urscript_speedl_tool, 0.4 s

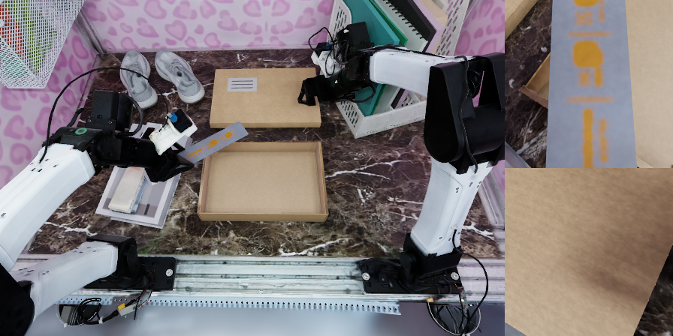R 145 632 567, -40 84 37, 89 27 36, 89. L -179 581 353, 57 75 33, 50 -1 -86, 44. Camera 713, -4 87 49, 100 4 0

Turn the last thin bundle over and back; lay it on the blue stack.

speedl(in_tool([0.000, 0.000, 0.000, 0.00, 0.00, 0.00]), a=5) # right
rq_move(0) # right
speedl(in_tool([-0.078, -0.063, -0.061, 0.44, 0.00, -0.53]), a=5) # left
rq_move(146) # left
